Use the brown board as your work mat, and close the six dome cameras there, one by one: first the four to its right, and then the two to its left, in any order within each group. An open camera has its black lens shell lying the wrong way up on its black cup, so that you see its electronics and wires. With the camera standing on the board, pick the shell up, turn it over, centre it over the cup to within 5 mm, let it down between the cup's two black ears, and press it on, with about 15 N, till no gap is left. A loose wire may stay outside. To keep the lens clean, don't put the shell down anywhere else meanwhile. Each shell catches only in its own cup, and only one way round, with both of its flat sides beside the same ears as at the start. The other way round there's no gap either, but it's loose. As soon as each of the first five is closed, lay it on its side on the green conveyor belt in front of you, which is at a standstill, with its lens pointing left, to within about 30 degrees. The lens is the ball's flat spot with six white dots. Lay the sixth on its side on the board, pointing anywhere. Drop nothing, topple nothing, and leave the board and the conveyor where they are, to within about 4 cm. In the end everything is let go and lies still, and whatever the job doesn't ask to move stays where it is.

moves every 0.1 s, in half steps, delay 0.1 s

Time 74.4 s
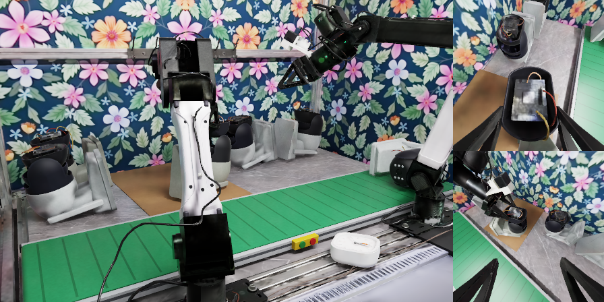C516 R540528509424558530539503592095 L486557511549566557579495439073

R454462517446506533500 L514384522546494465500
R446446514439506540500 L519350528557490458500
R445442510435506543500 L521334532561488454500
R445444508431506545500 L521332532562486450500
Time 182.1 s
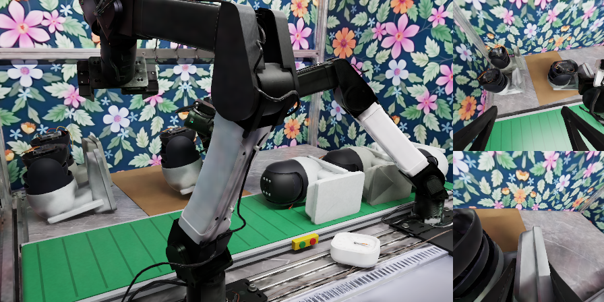C516 R494567501485539591594479525040 L443528443474558577595499532096

R504518504505504509490
R504536502504502504490
R506542501
R504540500
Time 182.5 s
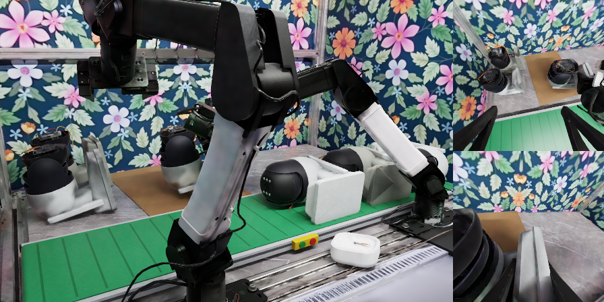C516 R494569501485536592596482523040 L443528443474558577595499532096

R502528500
R502522500
R504518500502502498530
R506520501502502498530
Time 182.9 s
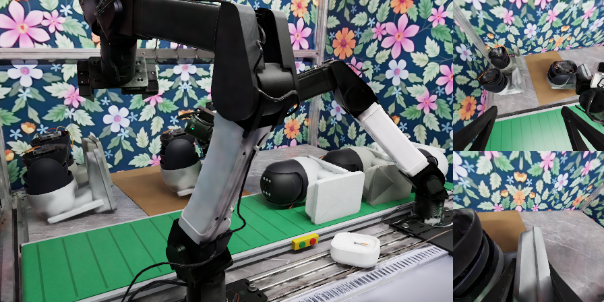C516 R494570502484535592596484523041 L443528443474558577595499532096

R506520501500500496527
R506536497496496485500
R509542495492494481500
R509542493492494481500
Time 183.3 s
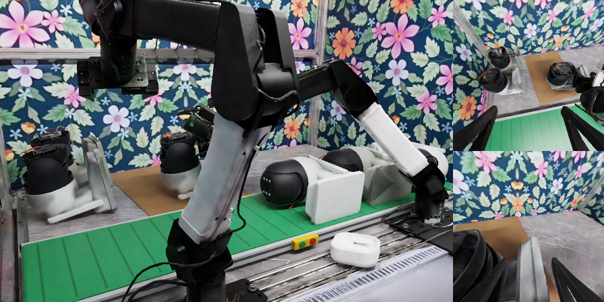C516 R493568502485530594598490519069 L443528443474558577595499532096

R509538493492494481500
R505532494492494485500
R502524496493494489500
R500518496495496491500
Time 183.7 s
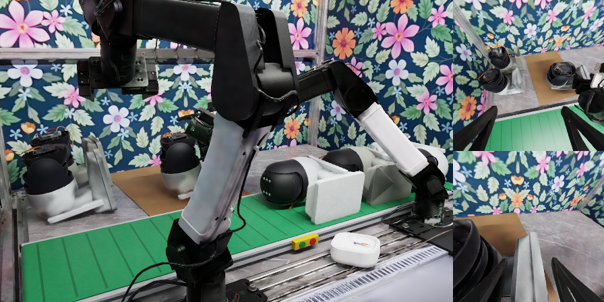C516 R495571502486533593597485520069 L443528443474558577595499532096

R498510498
hold
hold
R496498500
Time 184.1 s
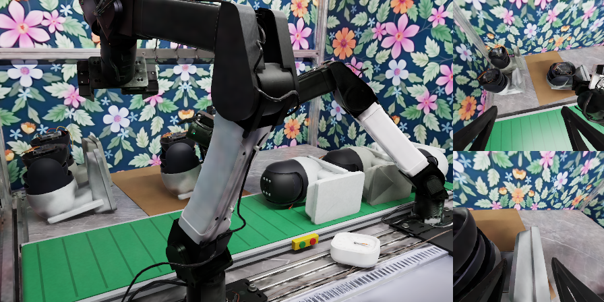C516 R495573502485535592596482522069 L443528443474558577595499532096

R496498500
R496498502
R496498502
hold
hold
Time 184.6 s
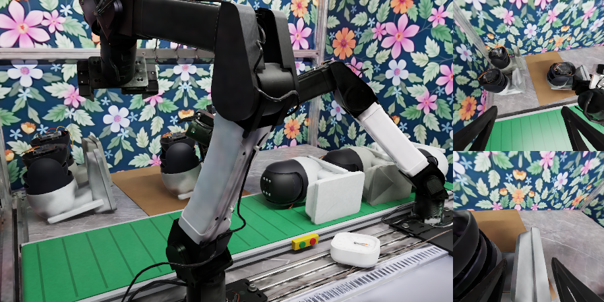C516 R495572502485535592596483522069 L443528443474558577595499532096

R500504500
R502504500
hold
hold
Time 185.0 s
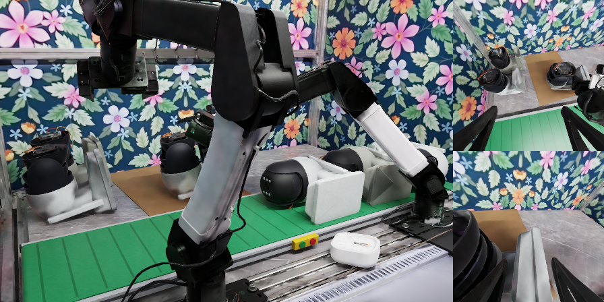C516 R494572502485535592596482522069 L443528443474558577595499532096

hold
R505492474
R509482449
R513470419
R517462399
R524460408496492496500
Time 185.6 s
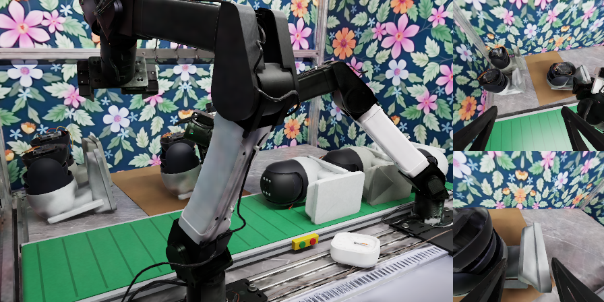C516 R494570494484537591596484524069 L443528443474558577595499532096

R534462427489482491500
R534456465483466488500
R525432489475450491500
R501412514472438501500
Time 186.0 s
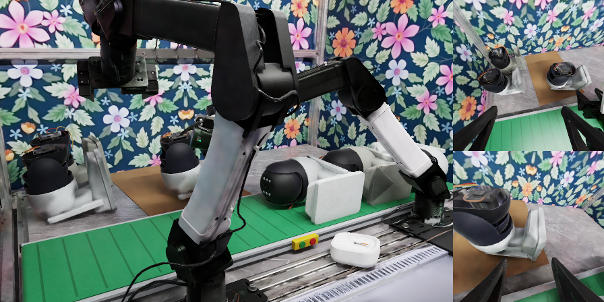C516 R498569481477543587591477536069 L443528443474558577595499532096

R477410530473428507500
R462432538479420508527
R454450535485414506527
R445456526489408509514
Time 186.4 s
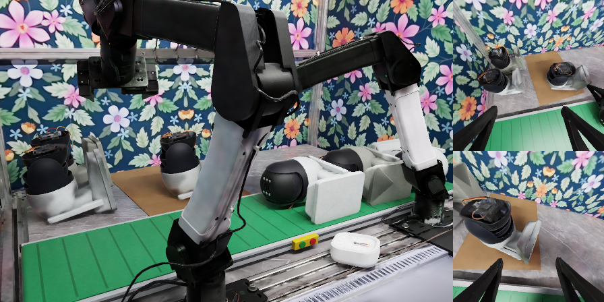C516 R501560489456555571576482562089 L443528443474558577595499532096

R442450520490404515500
R440446512492402521500
R441442504491402525500
R440446494493404529500
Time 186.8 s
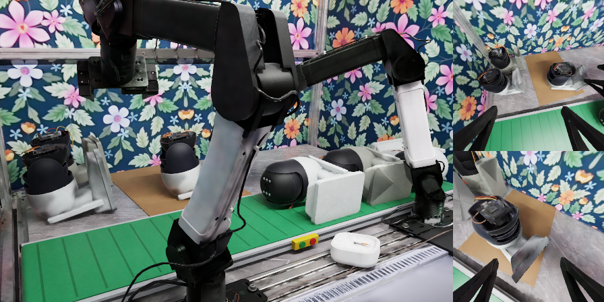C516 R496560499435561545548488587095 L443528443474558577595499532096

R441448486493404531500
R438452479493408531500
R436460475493412531500
R445466470493418531500
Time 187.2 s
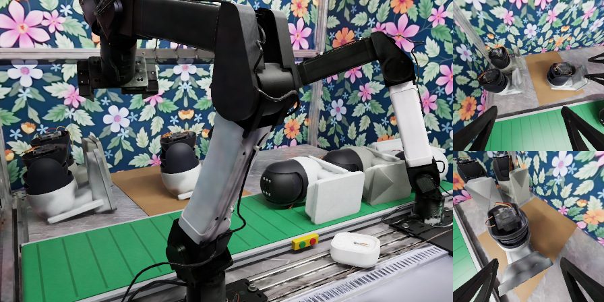C516 R490559503420559513514497599095 L443528443474558577595499532096

R453468467491422529500
R465468466493434527500
R473468467493444523500
R488470465494460517500
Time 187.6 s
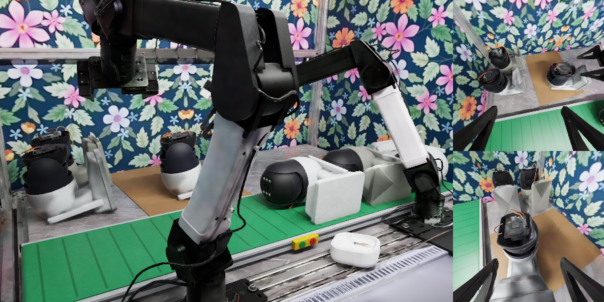C516 R484560504415551486485501599095 L443528443474558577595499532096

R493470469496472516500
R501472476497480512500
R500472482497486512500
R499474486497488510500
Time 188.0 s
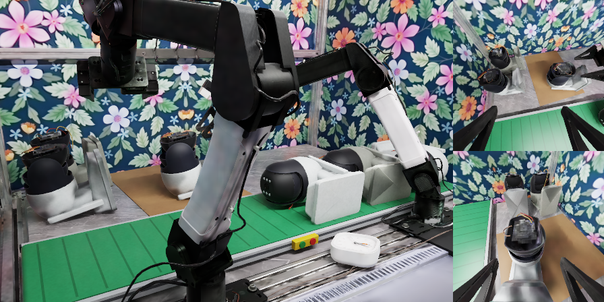C516 R482559501416549477475502597095 L443528443474558577595499532096

R499474488499488510500
R499476490499490510500
R499478494499494508500
R498482496501496506500
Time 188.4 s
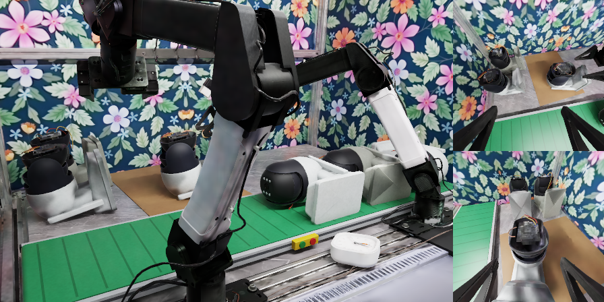C516 R483558500416547473471503596095 L443528443474558577595499532096

R498484500
R498486502
R498488502
R498492502
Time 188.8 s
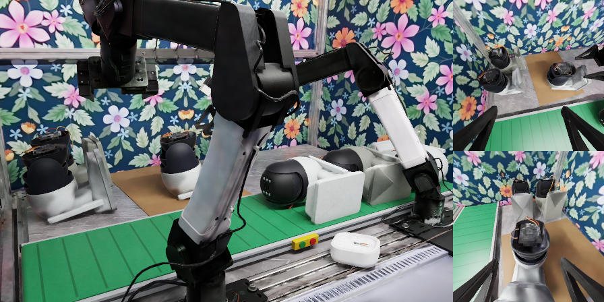C516 R482557499415545471469503595095 L443528443474558577595499532096

R500494502
R500494502
R500496500
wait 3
R478508496
R455520491502504500500
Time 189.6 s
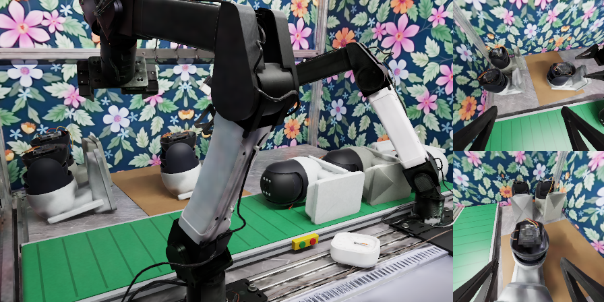C516 R482556500415544472469502595095 L443528443474558577595499532096

R443530490
R439554484496504496500
R457564485493502489500
R477554493493504489500
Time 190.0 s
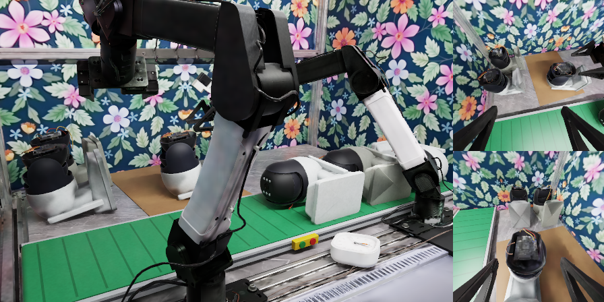C516 R475555499413542473470498595095 L443528443474558577595499532096

R490538501495504491500
R494532499495504493500
R494532499497504494500
R494532499497504494500
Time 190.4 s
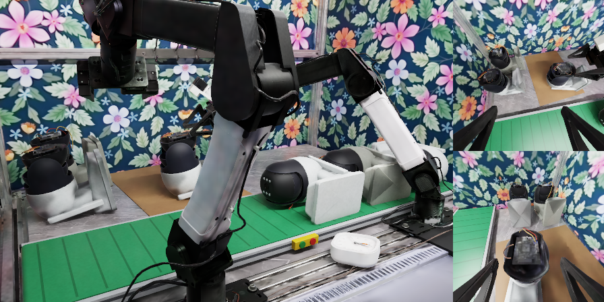C516 R474557498413542473470499595095 L443528443474558577595499532096

R494530499497502494500
R494530495497500494500
R496524496
R498510496
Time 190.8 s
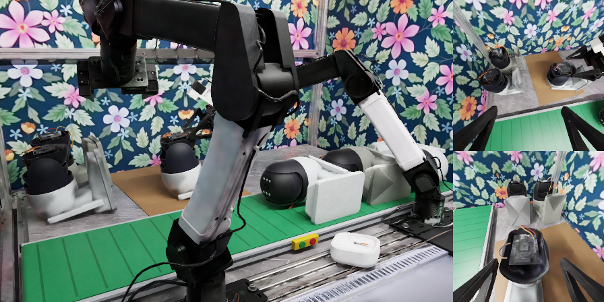C516 R473560499414544474471501596095 L443528443474558577595499532096

R500496498
R502494498
R502494500
R502494498
R502494498
R502494500
R502494498
R502494498
R502496498
R502496500
R502494500
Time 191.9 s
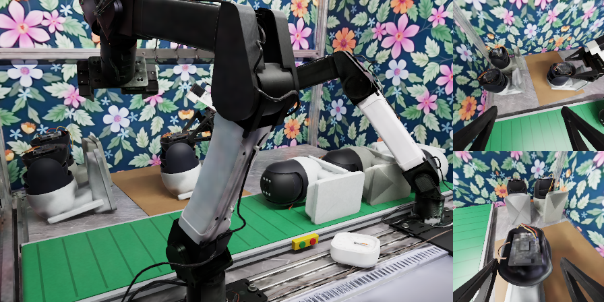C516 R473561498415545474471502596095 L443528443474558577595499532096

R500494500
R500494500500500502494
R500494500500500502494
R500496500500500502487
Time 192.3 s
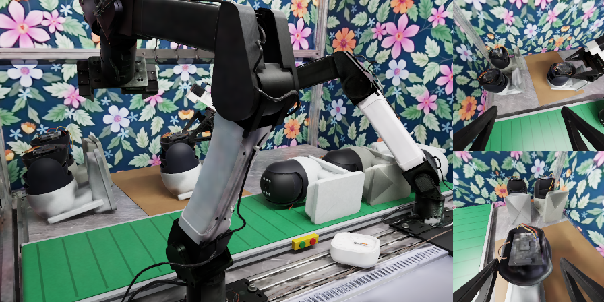C516 R473561498415545474471502596092 L443528443474558577595499532096

R500496500500500502487
R500496500500500502487
R500496500500500502487
R498486500499500506487
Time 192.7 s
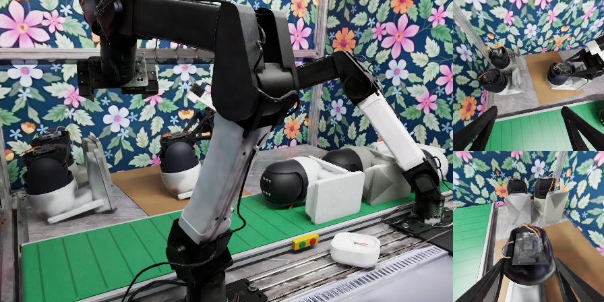C516 R473561498415545473471502596075 L443528443474558577595499532096

R496476500497500512487
R494460497496500520494
R492446497495500528494
R494446497495500524494
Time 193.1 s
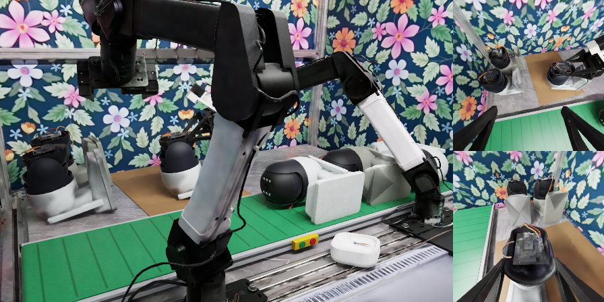C516 R473562498414543473472503596073 L443528443474558577595499532096

R494446499500498522504
R496448500502498518500
R498454500502498516500
R500458500503498512500
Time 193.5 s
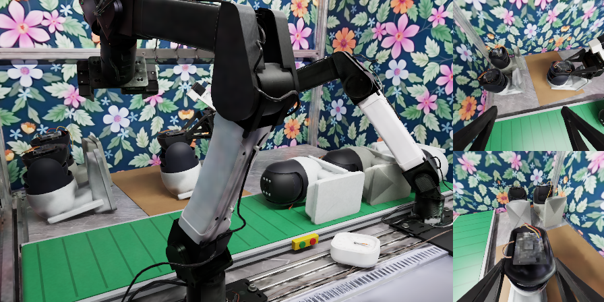C516 R472560498412538472472504596073 L443528443474558577595499532096

R502460500503498512500
R502466498503498510500
R502476498503498508500
R500490500
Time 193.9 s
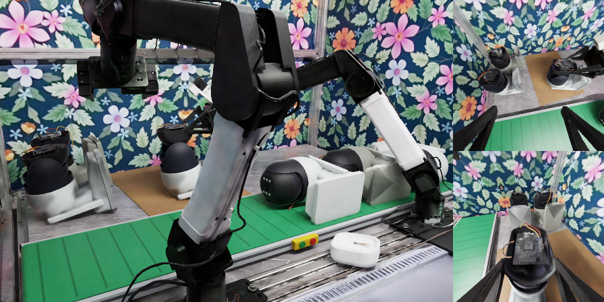C516 R472554497410533472471501596073 L443528443474558577595499532096

R500504500
R500514500
R500514500
R500514500
R500514500
R500514500
R500514500
R500512500
R500512500
R496484500495500510500 L505492509502498484500
R490456497489500525500 L510486517505496470500
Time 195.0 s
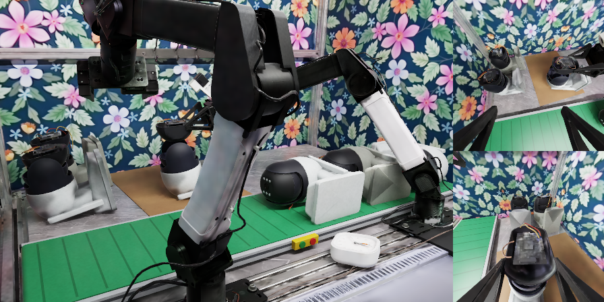C516 R471553497410532472470501596073 L443528443474558577595499532096

R486420495479504542500 L521476530509494449500
R487384493474506556500 L534476536513494433500
R493350493465510569500 L544474539514492421500
R503322492460512576500 L548474539513492413500
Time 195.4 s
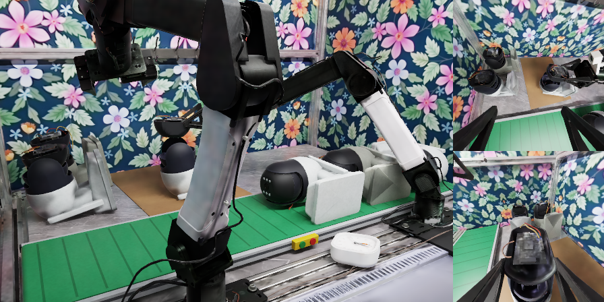C516 R470550497406518472473508596073 L443523448481557580591480536096

R515308490455516582500 L552470540513492411500
R524302484451518585500 L552468540512490409500
R538302484449520587500 L554466538512490407500
R550304487447522587500 L552462538510490407500
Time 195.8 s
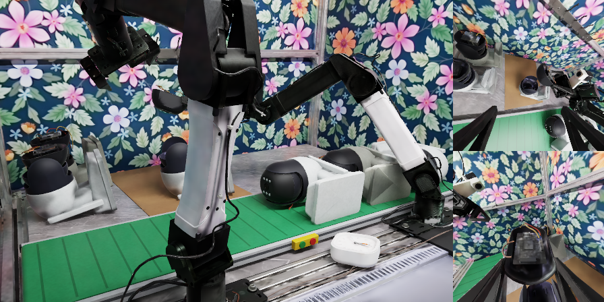C516 R469534495404485478474522594073 L447517456498554584575445538096

R563312495445522587500 L552458540510490407500
R572320500441524586500 L552456542508490408500
R578332502441524582500 L552452544508490408500
R582346505441524578500 L547446547508490408500
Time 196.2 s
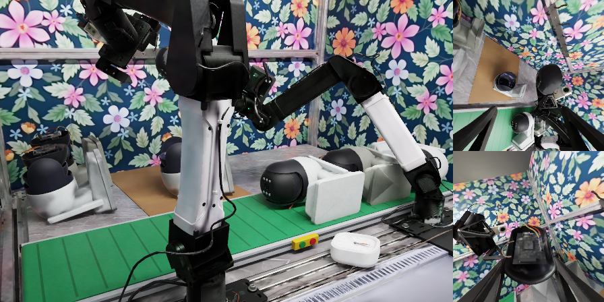C516 R473514491413450493472536589073 L453511463512547587543418538096

R575370510451520567500 L547442553508490410500
R571386514458518556500 L546438555508492410500
R560408520471516543500 L550440560505494412500
R548426519481512532500 L550440562505496414500
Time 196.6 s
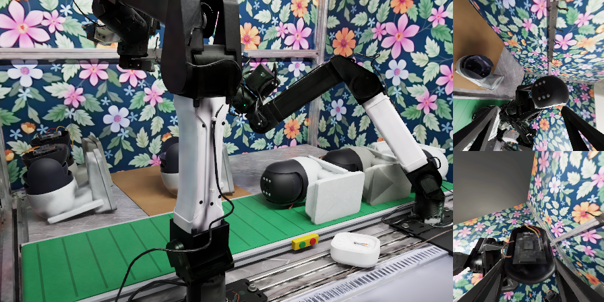C516 R478503489428432511469547583073 L460503471524536590504407536096

R539438514489508525500 L550446562504498422500
R533446510492506519500 L546450559503500430500
R530450505494506517500 L537460548502502444500
R528452505494504515500 L530470539501502454500
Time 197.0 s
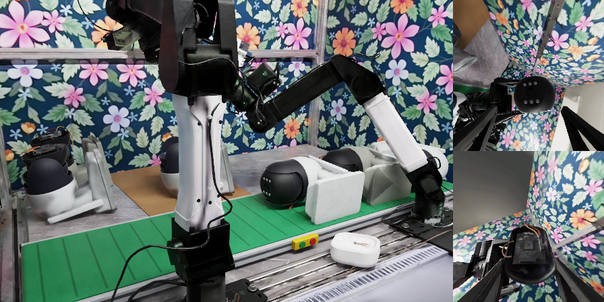C516 R480500491432429517469549581073 L467496481533525591471411535096

R524454501497504514500 L518480524501502470500
R518466498499502510500 L511484511502502482500
R508484497 L506490505501502490500
R496504498 L506496503501504494500
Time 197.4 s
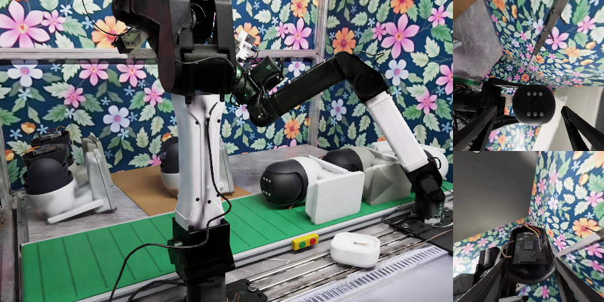C516 R484493491438424520467548581073 L470493485535519592458416534096

R490514501 L506500503
R488516501 L506500503
R488516501 L504502502
R488514501 L504502500
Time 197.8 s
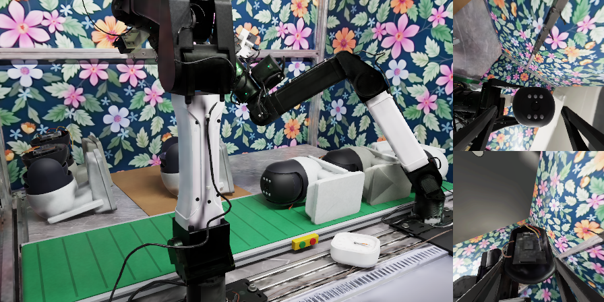C516 R485492491439423520466548581073 L470493485536518591457416534096

R490514501
R490514501
R490514501
R490512501
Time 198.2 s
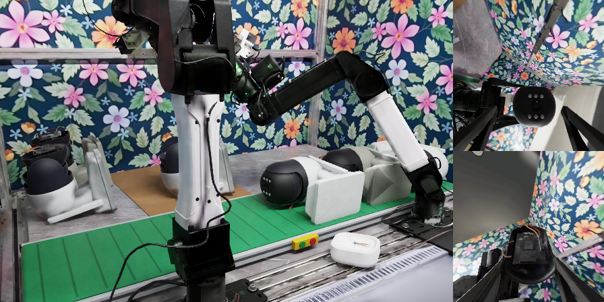C516 R485492491439424520466548581073 L470493485537518591457416534096

R492512501
R494510499
R494510499
R496508500
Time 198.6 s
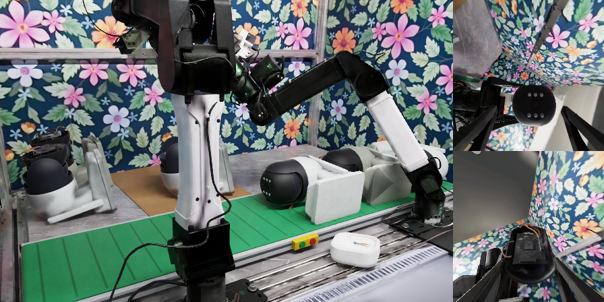C516 R484493491438424520467548581073 L470493485537518591457416534096

R496508500
R496508500
R496508500
R496508502
R496508502
R498506500
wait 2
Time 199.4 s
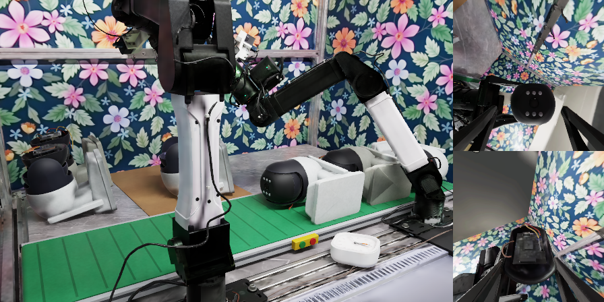C516 R483494491437425520467549581073 L470493485537518591457416534096

hold
L507496509
L516492520
L519488528500498502500
L515484532500496504500
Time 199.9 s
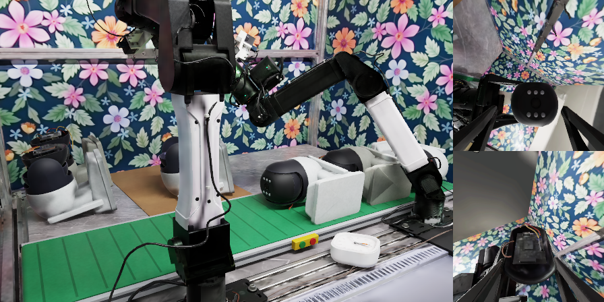C516 R483494491437425520467549581073 L473493486539518590458416535096

L507486527498494502500
L506492523496494502500
L504498519496494500500
L502502516496494500500
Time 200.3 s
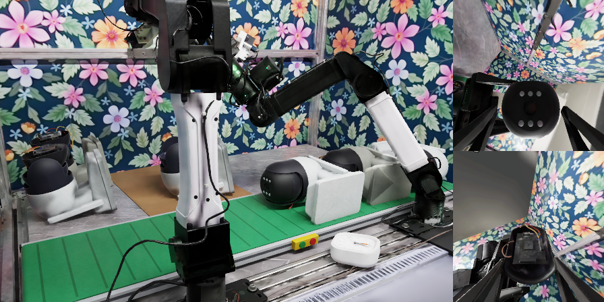C516 R483494491437425520467549581073 L477490490539518590460415534096

L497504512496494498500
R502496500 L493502509496494498500
R502496500 L493502507496494498500
R502496500 L493502507496494498500
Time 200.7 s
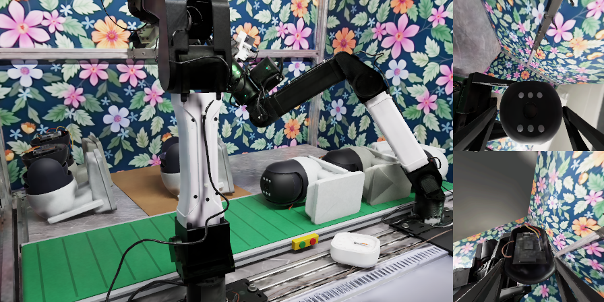C516 R483494491437425520467549581073 L477490491539518590460415534096

R502496500 L493502505496496498500
R502496500 L493502505
R502496500 L494502503
R502496500 L496500502
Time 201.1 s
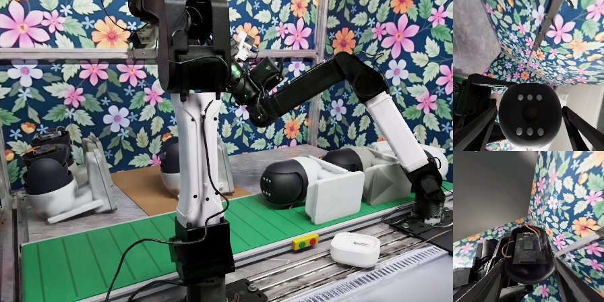C516 R483494491437425520467549581073 L477491492538519591459415535096

R502496500
R502496500
R502496500
R502496500
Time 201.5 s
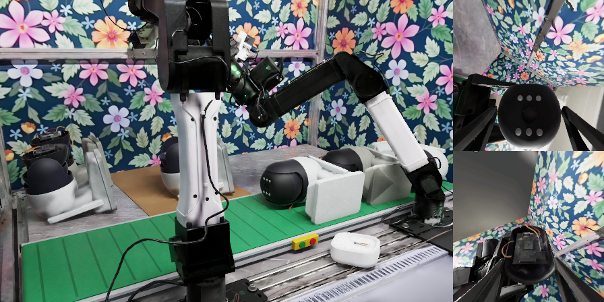C516 R483494491437425520467549581073 L477490492537519591459416535096

hold
L498500500502500500491
R502496500 L498500500502500500491
R502496500 L500500500500500500482
R502496500 L500500500500500500491
